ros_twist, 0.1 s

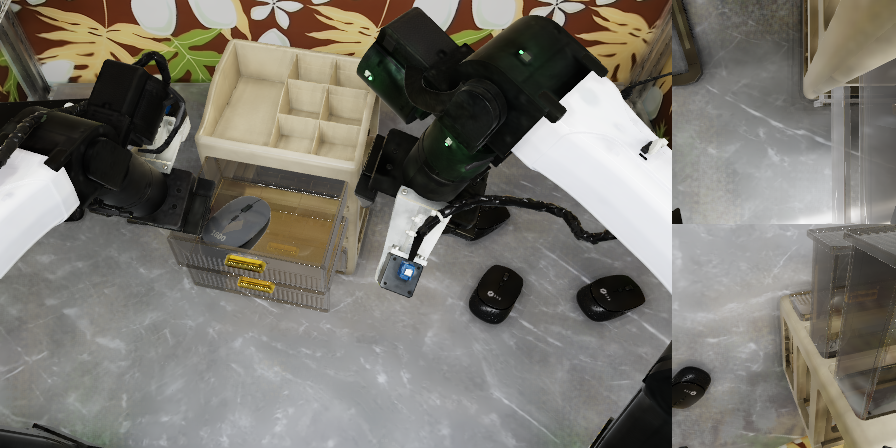R 241 -68 281, 25 19 -95, 27 93 26, 74. L 309 211 194, 42 -6 -90, -22 -97 -4, 89. Camera -125 4 779, 57 0 -82, 0 -100 0

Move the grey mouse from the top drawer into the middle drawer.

right_twist: {linear: {x: 0.000, y: 0.000, z: 0.000}, angular: {x: 0.00, y: 0.00, z: 0.00}}
right_gripper: {position: 0.074}
left_twist: {linear: {x: -0.019, y: -0.060, z: -0.002}, angular: {x: 0.00, y: 0.00, z: 0.00}}
left_gripper: {position: 0.090}
